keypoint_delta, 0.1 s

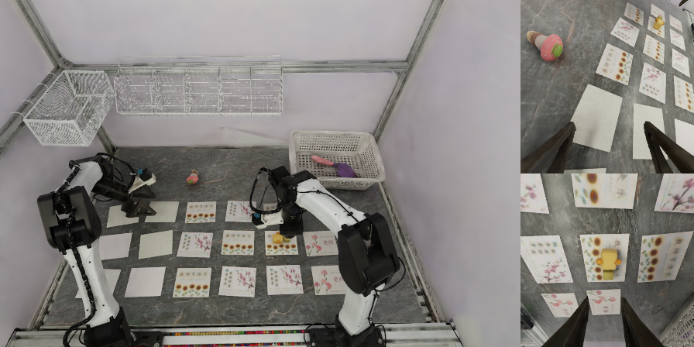R 98 792 410, 1 100 0, -1 0 100, 40. L -375 814 521, 73 68 4, 31 -28 -91, 91. Camera 883, 1 78 63, 100 -1 0

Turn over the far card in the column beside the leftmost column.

R500500500500500495500500504 L480511517464532474529477503
